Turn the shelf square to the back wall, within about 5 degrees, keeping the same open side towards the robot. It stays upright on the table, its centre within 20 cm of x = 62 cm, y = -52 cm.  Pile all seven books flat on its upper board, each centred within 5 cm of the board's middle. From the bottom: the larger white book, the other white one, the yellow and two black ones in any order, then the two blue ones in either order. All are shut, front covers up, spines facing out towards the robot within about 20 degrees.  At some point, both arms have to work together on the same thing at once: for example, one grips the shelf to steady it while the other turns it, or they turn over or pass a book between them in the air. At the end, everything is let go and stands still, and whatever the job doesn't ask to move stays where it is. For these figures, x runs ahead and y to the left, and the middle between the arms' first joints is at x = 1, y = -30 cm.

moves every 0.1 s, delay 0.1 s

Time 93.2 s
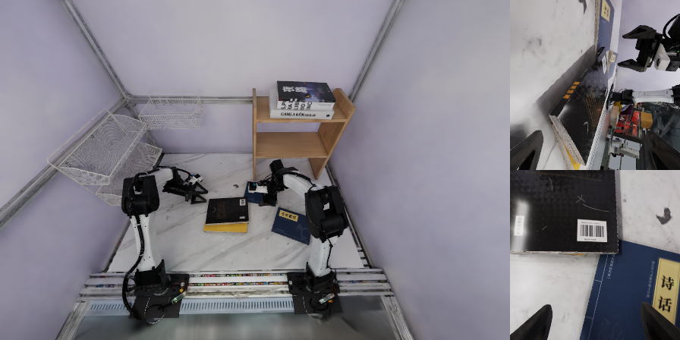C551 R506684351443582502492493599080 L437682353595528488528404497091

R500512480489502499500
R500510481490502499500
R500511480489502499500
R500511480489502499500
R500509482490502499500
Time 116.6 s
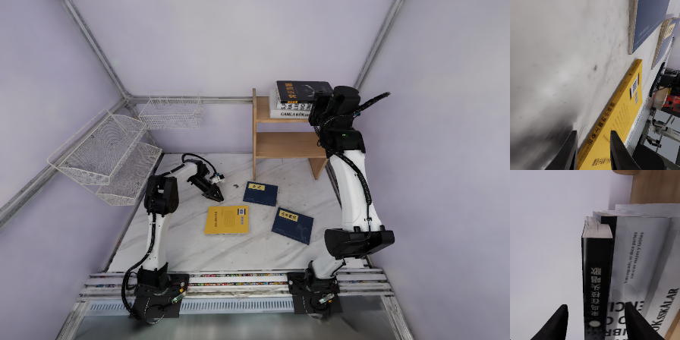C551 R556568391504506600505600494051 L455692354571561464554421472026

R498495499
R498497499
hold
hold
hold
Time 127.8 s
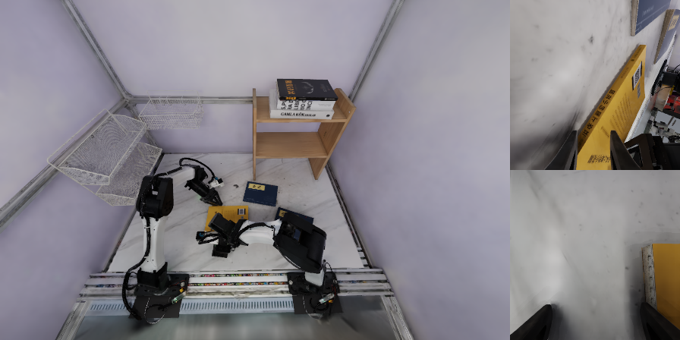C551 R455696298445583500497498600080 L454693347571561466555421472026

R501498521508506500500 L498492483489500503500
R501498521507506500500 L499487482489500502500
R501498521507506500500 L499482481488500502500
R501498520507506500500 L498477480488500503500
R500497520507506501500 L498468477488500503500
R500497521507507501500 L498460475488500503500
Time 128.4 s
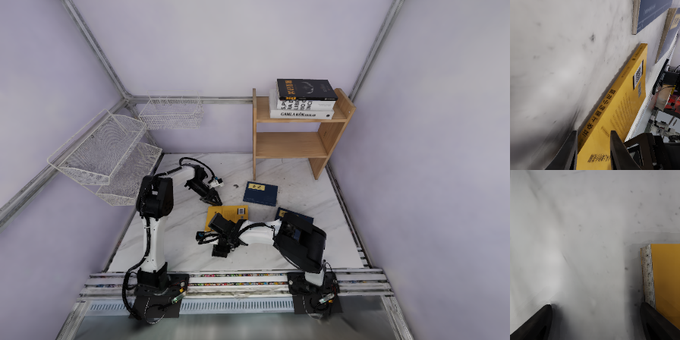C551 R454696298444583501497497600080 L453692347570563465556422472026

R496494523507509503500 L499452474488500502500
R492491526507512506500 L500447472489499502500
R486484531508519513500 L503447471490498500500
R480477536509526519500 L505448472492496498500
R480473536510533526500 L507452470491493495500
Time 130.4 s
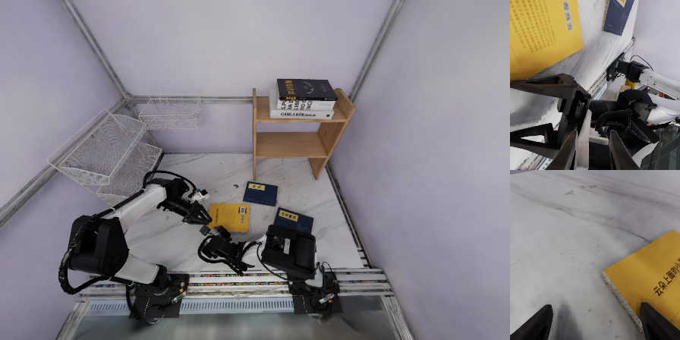C551 R446692307432550553558493581079 L453661312583550475550414496026

R508520478493493495500 L503490516512498494500
R506517480493494495500 L503490517512498494500
R503512483494495496500 L503490518512498494500
R504512485494495496500 L503492517511498495500
R504511485495496496500 L502494515509499496500
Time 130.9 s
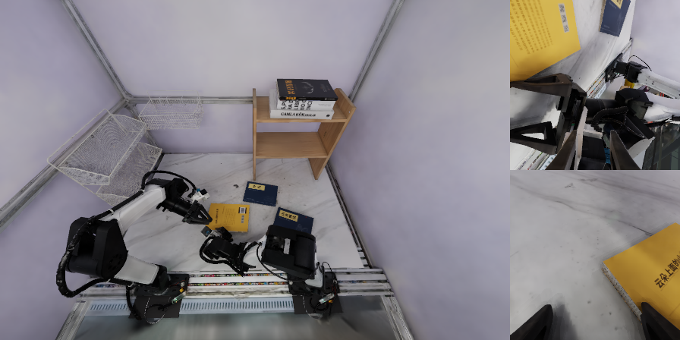C551 R447693306432552552557494582080 L453660312584549477549413494026

R504511486495496496500 L501496512507499498500
R504512488496496496500 L500497509505499499500
R501503499 L500498506503499500500
R502502502 L500499503
R502502502
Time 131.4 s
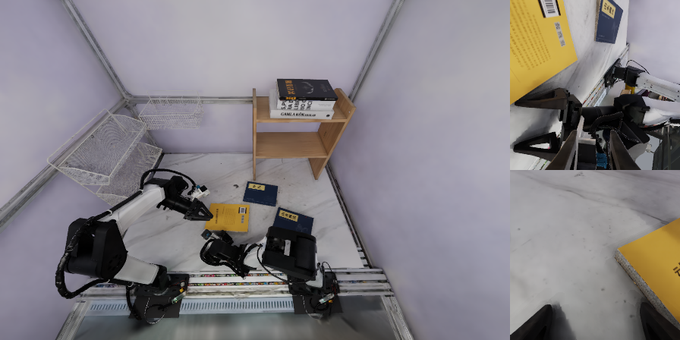C551 R448696302431555546554498584080 L454659315586548481546412488026

R502502502
R502502502
R502502502
R502502503
R503502503
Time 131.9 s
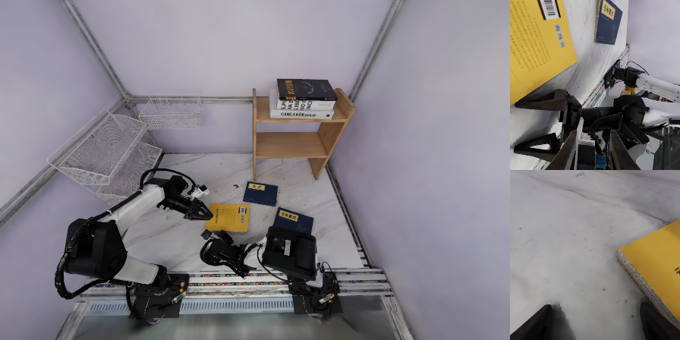C551 R448696302431555546554498584080 L454659315586548481546412488026

R502502502
R502502502
R503502501501502498500 L499508511503503500500
R505502500500503497500 L499515522506506500500
R505499497500503498500 L498528542503508501500
R504496494 L497540554499509502500
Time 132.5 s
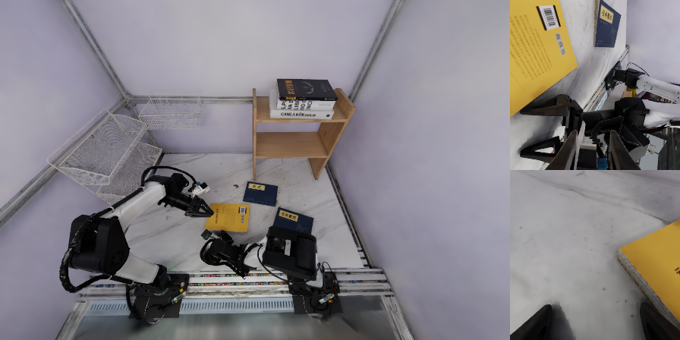C551 R448696301431556545553497585080 L454660320586548481545412484026

R505494491500503501500 L497547563497509503500
R505492488500503503500 L497548564496508504500
R506492486500502505500 L498548560499506503500
R506491486500502505500 L499550555501505503500
R504490487500502506500 L498552535501503503500
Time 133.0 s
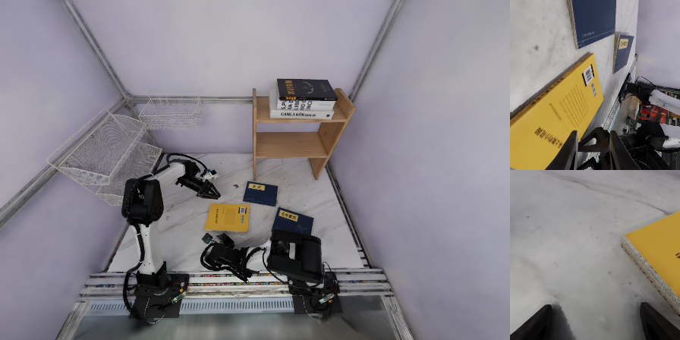C551 R451695297432558545553496585080 L455675350584548476545413481026

R502489487500501506500 L498553521501502503500
R499491491500501506500 L497546503499501503500
R497493494500501506500 L497538498499501502500
R496495498500501506500 L496531491498501502500
R496497498500501505500 L496528485496502503500
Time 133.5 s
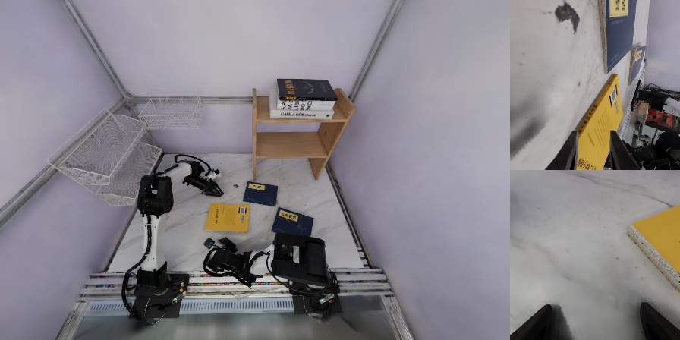C551 R453695293431558544552496585080 L455687359584549478544413478026

R496497499500501504500 L495524477496503503500
R497498499500501504500 L494518472497505503500
R496497499500501504500 L491513467498507503500
R496497499500501504500 L489505466501509502500
R496497499500501503500 L488501466502510502500
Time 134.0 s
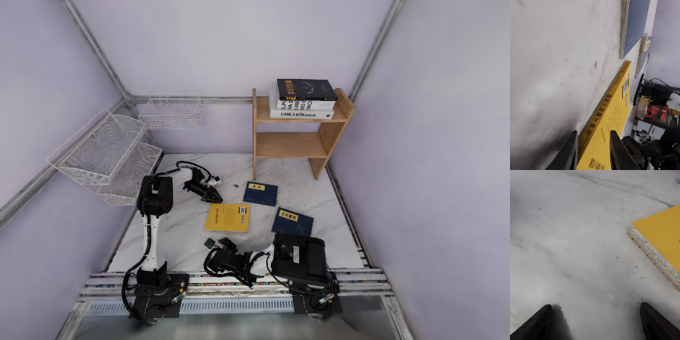C551 R453695293431557544552497585080 L454693351583548473544412481026

R496497499500502503500 L487501464501510503500
R496498499500501503500 L487504463498510503500
R496498499500501503500 L487504462497509504500
R497497500500501503500 L489504467495507503500
R498497501 L491502471494504503500
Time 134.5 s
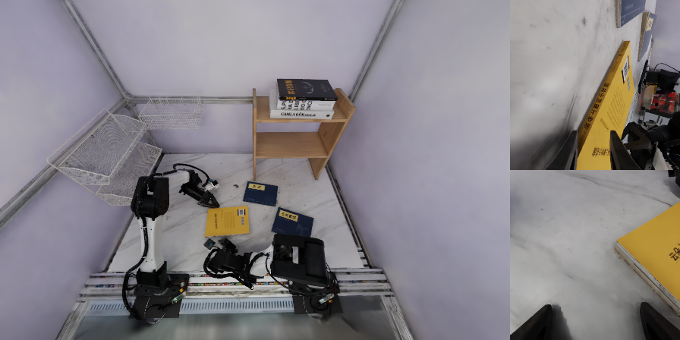C551 R453695292430557544552497585080 L451692343581549468542413474026

R499497502 L494502478495503503500
R498497502 L495502481495503503500
R498497501 L496502485496503503500
R498497501 L496502486496503503500
R499498501 L496502486496503503500
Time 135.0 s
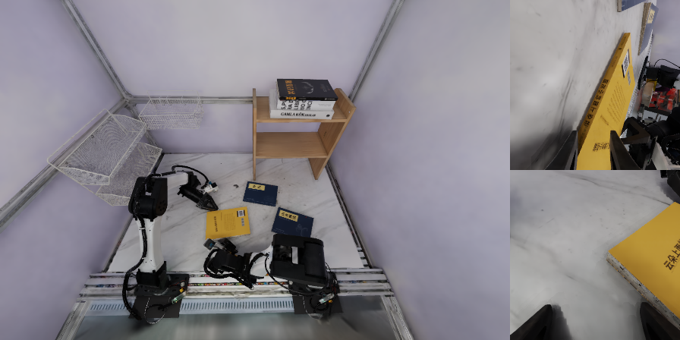C551 R453696292430556544552498585080 L450692340581549467542413475026

R499497501 L496503486496503503500
R499497501 L497502487496503503500
R499498501 L498502490497502502500
R499498501 L499501494
R499497502 L499500496
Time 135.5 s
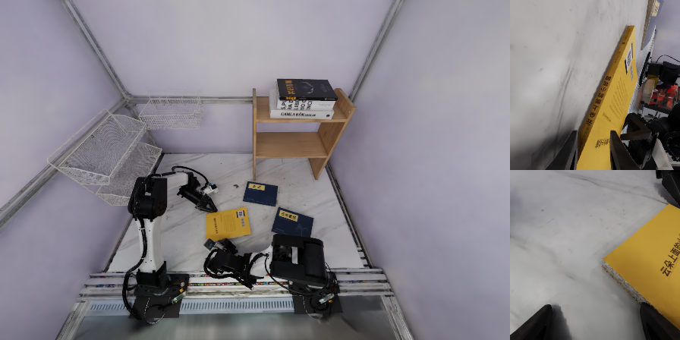C551 R452696292430556544552498585080 L449693338579550465544413476026

R499498502 L500500497
R499498502 L500500497
R499498502 L500500498
R499498501
R499498501
R499498501
R499498502501501501500 L500500497497500501500
R500497503 L499499494496500501500
R501497506502503501500 L499499491494501502500
R502497508502503500500 L499498489493501502500
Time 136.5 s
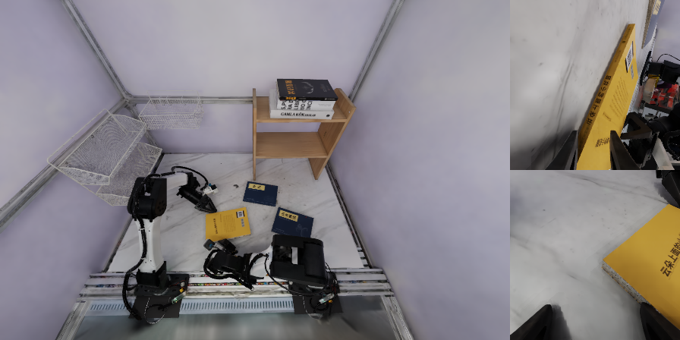C551 R452696292430556544552498585080 L448693337579550464544413476026

R502497509503504500500 L500498487493501502500
R503497511503505500500 L500498485492502502500
R503498511503505500500 L501498485492502502500
R503498512503505500500 L501498486492501502500
R503498512503505500500 L502498486493501502500
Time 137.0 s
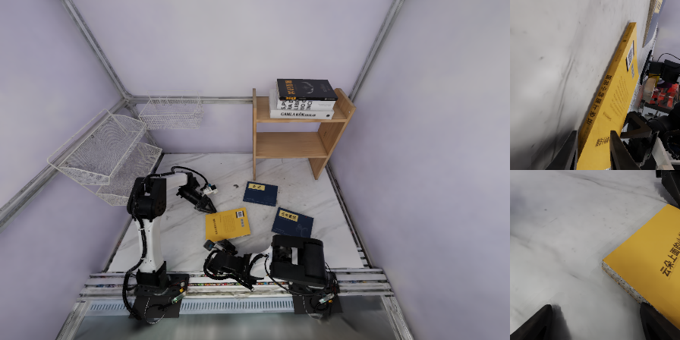C551 R452696291430556544552498586080 L448693337578550464545414477026

R503498512503505500500 L502498486493501502500
R504498513503505500500 L502498487493501501500
R504498514503505500500 L503498488492501501500
R504498514503505500500 L503498488492501501500
R504498513503505500500 L503498488492501501500
R503498513503505500500 L502498488492501501500
R503498513502505500500 L502498489493501501500
R503498513502505500500 L502498489493501501500
R503498513502505500500 L502498489492501501500
R503498513503505500500 L502498489493501501500
R503498513503504500500 L502498489493501501500
R503498513503505500500 L502498489493501501500
R503498513502505500500 L502498489493501501500
R503498513502505500500 L502498489493501501500
R503497513503505500500 L501498487492501502500
R503496514504505501500 L500498486492502502500
R503496514504505501500 L500498486492502502500
R503496513504506501500 L499498485491502503500
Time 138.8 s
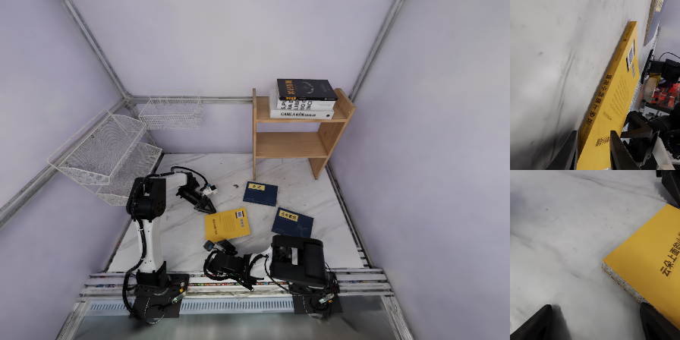C551 R452696291429556544551498586080 L448693336578551464545414476026

R503496513504505500500 L500497485491502502500
R503496513503505500500 L500496485491501502500
R503496513503505500500 L500494485491501502500
R503496513503505500500 L501493485490501501500
R503496513503505500500 L501491484490501501500
R503496513503505500500 L501488484489501501500
R503496513503505500500 L501486484489501501500
R503496513503505500500 L501483483489501501500
R503496513503505500500 L501480483489501501500
R503496513503505500500 L501478483489501501500
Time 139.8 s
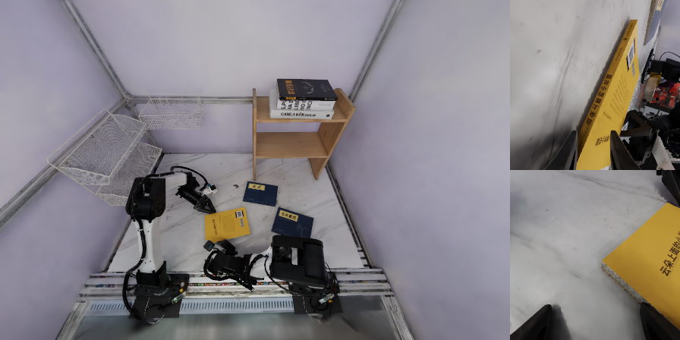C551 R452696291429556544551498586080 L447692336577552464546414476026

R503496513503505500500 L502478483489501501500
R503496513503505500500 L502479483489501501500
R503496513503505500500 L502482484490501501500
R503496514503505500500 L502484486491501501500
R503497514503505500500 L502487486491501501500
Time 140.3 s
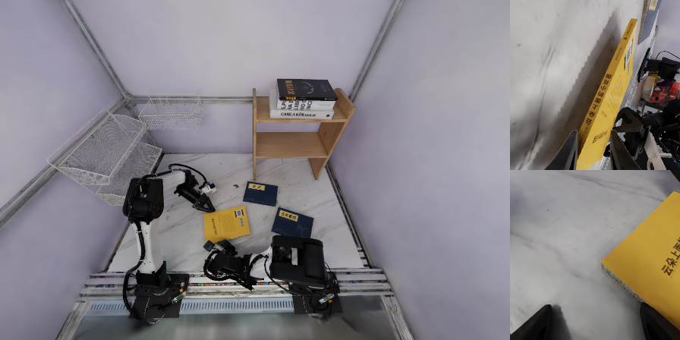C551 R452695291429555544551498586080 L447687336577552463546415476026

R503497514503505500500 L502490487491501501500
R503497514503505500500 L502492487492501501500
R503497514503505500500 L502492487492501501500
R503497514503505500500 L502492487492501501500
R503497513503505500500 L502493487492501501500
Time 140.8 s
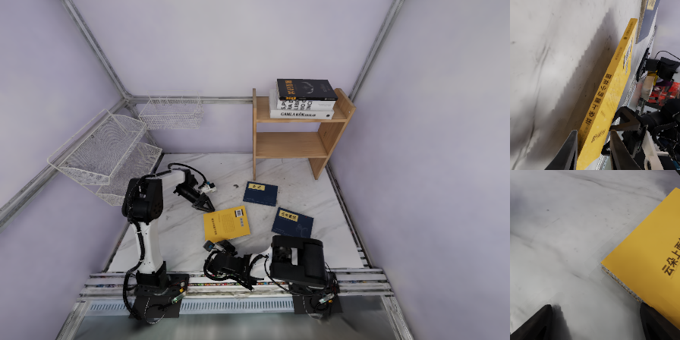C551 R452695291429555544551498586080 L447686335577552463546414476026

R503497514503505500500 L502494487492501501500
R503497514503505500500 L502494487492501501500
R503497514503505500500 L502494487492501501500
R503497513503505500500 L502494487492501501500
R503497514503505500500 L502494487492501501500
R503497514503505500500 L502494487492501501500
R503497514503505500500 L502494487492501501500
R503497514503505500500 L502494487492501501500
R503497514503505500500 L502491486491501501500
R503497514503505500500 L502488484490501502500
R503497514503505500500 L502483482490501502500
R503497513503505500500 L501479480490501502500
R503497513503505500500 L502476479490501502500
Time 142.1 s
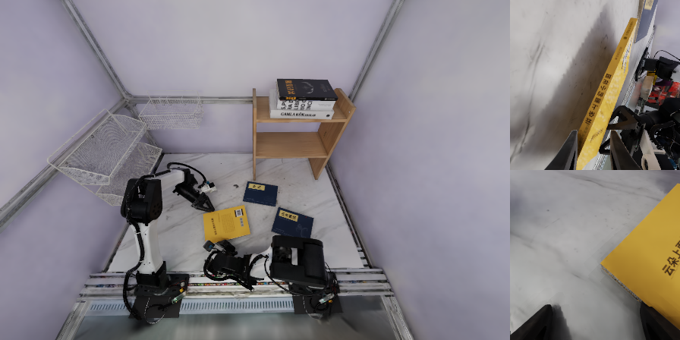C551 R452695291429555544551498586080 L447684335577552463546415476026

R503497513503504500500 L502476479491501503500
R502497511503503500500 L503477480492501503500
R502498509503501500500 L504477480492500502500
R501498507502499500500 L506478481493498502500
R501499505502497500500 L507478481494496501500
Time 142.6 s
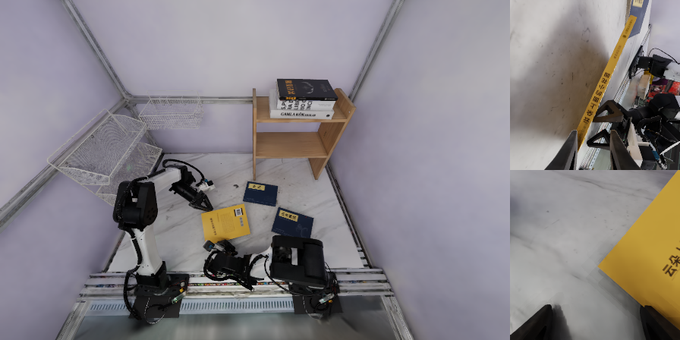C551 R452695291429555544551497586080 L447676332577553464547415476026

R501499504501495499500 L507478481494493500500
R501500503501494499500 L508480482495492499500
R502500502500494499500 L509484483496491498500
R502501501499493499500 L509488484498491499500
R503502500499493498500 L509493486500491499500
